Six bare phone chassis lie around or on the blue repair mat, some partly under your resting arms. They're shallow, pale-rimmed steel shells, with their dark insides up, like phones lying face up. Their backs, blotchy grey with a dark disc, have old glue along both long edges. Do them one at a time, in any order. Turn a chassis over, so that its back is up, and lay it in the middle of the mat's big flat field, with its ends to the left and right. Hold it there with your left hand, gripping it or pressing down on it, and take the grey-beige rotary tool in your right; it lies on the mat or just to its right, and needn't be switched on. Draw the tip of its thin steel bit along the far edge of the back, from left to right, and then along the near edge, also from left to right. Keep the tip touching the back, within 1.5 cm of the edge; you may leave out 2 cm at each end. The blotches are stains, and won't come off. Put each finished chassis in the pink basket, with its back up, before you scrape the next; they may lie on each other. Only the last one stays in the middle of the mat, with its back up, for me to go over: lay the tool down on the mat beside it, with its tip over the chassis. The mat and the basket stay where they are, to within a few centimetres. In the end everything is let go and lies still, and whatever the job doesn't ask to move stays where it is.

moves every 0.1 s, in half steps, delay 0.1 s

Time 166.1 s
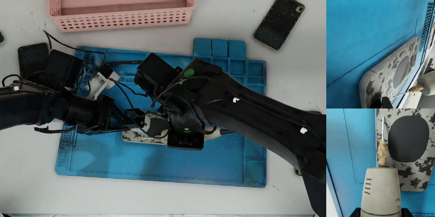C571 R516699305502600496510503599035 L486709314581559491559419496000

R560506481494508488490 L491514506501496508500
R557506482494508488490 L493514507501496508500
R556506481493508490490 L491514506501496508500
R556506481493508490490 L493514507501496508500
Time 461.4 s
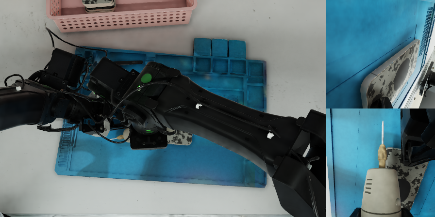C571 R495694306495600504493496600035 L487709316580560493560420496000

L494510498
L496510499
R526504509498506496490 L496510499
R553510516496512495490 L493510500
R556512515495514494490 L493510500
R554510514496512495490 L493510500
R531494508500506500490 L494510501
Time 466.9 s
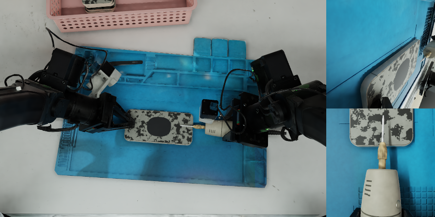C571 R536708312455589504509501600035 L487709316580560493560420496000

R484514501497492510490 L493510500
R484508498497494510490 L493510500
R487508498497494508490 L494510498
R487508498497496508490 L494510498
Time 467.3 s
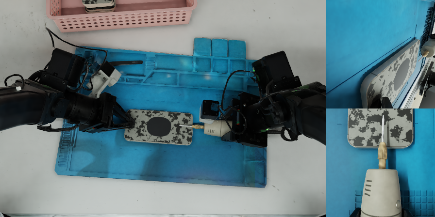C571 R536709312453588504508500600035 L487709316580560493560420496000

R490508497495496507490 L494510498
R491506496497496505490 L493510500
R495504497 L493510500
L494510498
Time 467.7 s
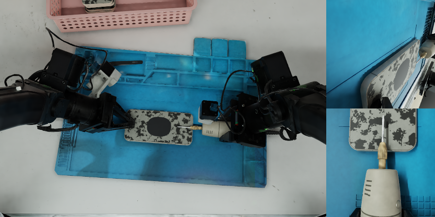C571 R535710312451587502506501600035 L487709316580560493560420496000

L496510499
L494510498
L493510500
L493510500
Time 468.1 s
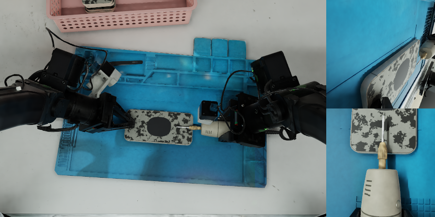C571 R534710312450587502506501600035 L487709316580560493560420496000

R500500500498502499524 L496510499
R500500500498502499524 L494510498
R500500500498500499522 L493510500
L493510500
L494510498
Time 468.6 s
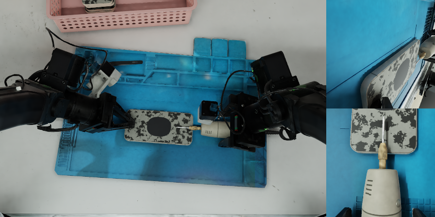C571 R534710312450587501506502600059 L487709316580560493560420496000

L494510498
R500474500 L486484500
R500450500 L477458501
R505414503 L454420502501498506540
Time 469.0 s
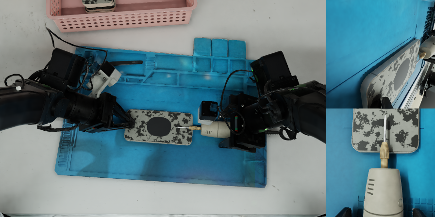C571 R534709312450587500506503600059 L486709316579561493561421496000

R510384503 L443384504503498500540
R532378496502500501528 L432364506503502492540
R552386483498500499528 L427362499504506488540
R560418471494498498514 L433388487499508487540
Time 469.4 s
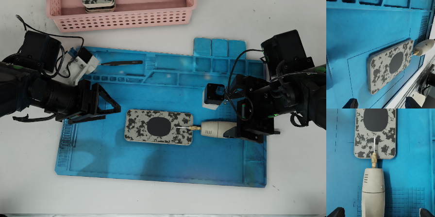C571 R538690316449586505508499600086 L473695321574567499567426497066

R553438467492496497500 L448406473495510487521
R532464469492494497500 L479428470497510483505
R515478476496492499500 L502442477500508483500
R503486482500494500500 L513452485504506481500
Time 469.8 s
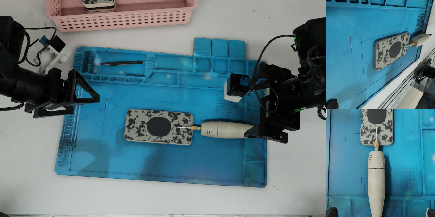C571 R544684313450587502508502600086 L464689318573568493568427499086

R503488490 L516452494506502482500
R501486496 L516452502508502481500
R501486496 L517454504508500481500
R501488498 L517456507508500481500
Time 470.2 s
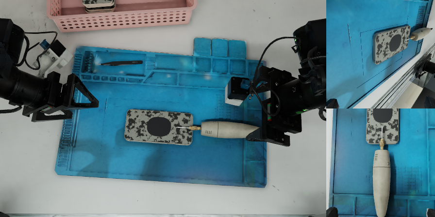C571 R544683312450587501507502600086 L464688317573567492568426498086

R500492500 L515466506506498485500
L512478504504498488500
L506490502500498493500
L503496502
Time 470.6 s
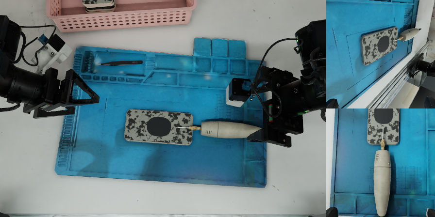C571 R544682312450587502506501600086 L466683317577563494563422495086

hold
hold
L499504502
L499504502
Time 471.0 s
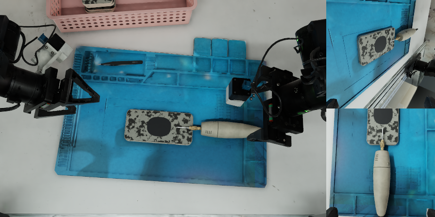C571 R544682312450587502506501600086 L466683317578562494562422496086

L499504502
L500504500
L500504500
L498504499
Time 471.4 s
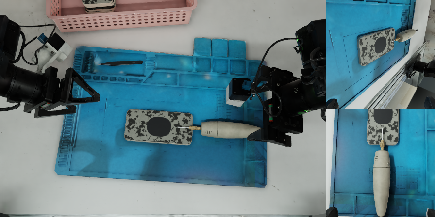C571 R544682312450587502506501600086 L466683317578562495562422496086

L500504497
L500504497
L500504497
L500504497
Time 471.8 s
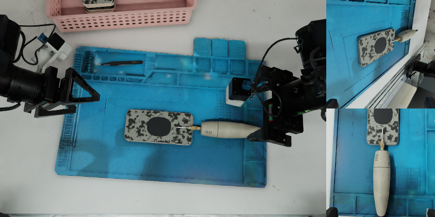C571 R544682312450587502506501600086 L466683318578562495562422496086

L500504497
L500504497
L500504497
L500504497
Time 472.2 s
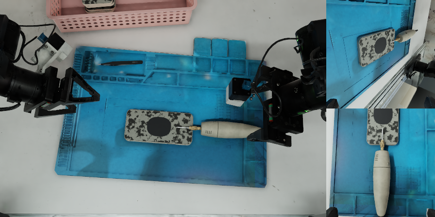C571 R544682312450587502506501600086 L466683318578562495562422496086

L498504499
hold
hold
hold
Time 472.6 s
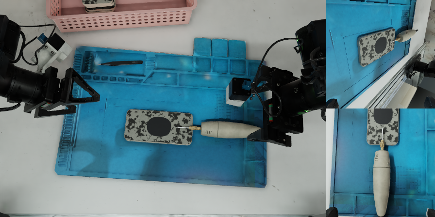C571 R544682312450587502506501600086 L466683317578562495562422496086

done
